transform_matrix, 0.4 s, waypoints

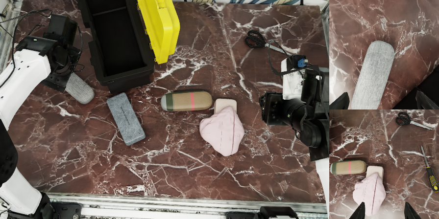R 287 -276 238, 57 14 -81, 7 -99 -12, 51. L 408 287 108, 30 25 -92, 92 -33 21, 86. Camera 18 -37 891, 34 2 -94, 5 -100 -1
right matrix: 0.819 0.068 0.570 0.287 -0.012 -0.991 0.137 -0.276 0.574 -0.119 -0.810 0.238; gripper: 0.051
left matrix: 0.251 0.919 0.304 0.408 0.909 -0.332 0.254 0.287 0.334 0.212 -0.918 0.108; gripper: 0.086

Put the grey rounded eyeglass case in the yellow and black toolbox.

right matrix: 0.849 0.169 0.501 0.269 0.143 -0.986 0.090 -0.310 0.509 -0.005 -0.861 0.241; gripper: 0.052
left matrix: 0.537 0.805 0.252 0.401 0.742 -0.592 0.313 0.290 0.401 0.019 -0.916 0.077
